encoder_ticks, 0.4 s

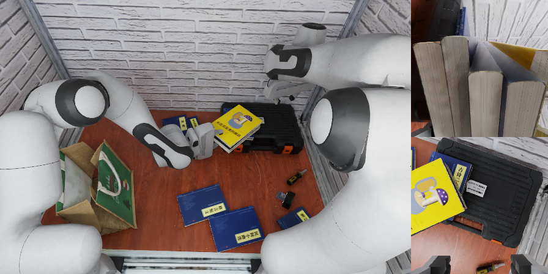R joints 0 5 -5 -118 1 123 19, 561 -356 302, 0 1 -100, 35 -94 0, 53. L joints 5 46 -35 -119 -132 122 138, 508 -115 124, 42 -91 -1, -1 -1 100, 57. Camera -115 -40 891, 63 -1 -78, 1 -100 3
2045,2101,1988,703,2057,3446,2264,53,2103,2572,1648,689,541,3433,3620,57

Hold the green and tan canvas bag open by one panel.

2045,2101,1988,703,2057,3446,2264,56,2125,2532,1627,662,536,3391,3618,16
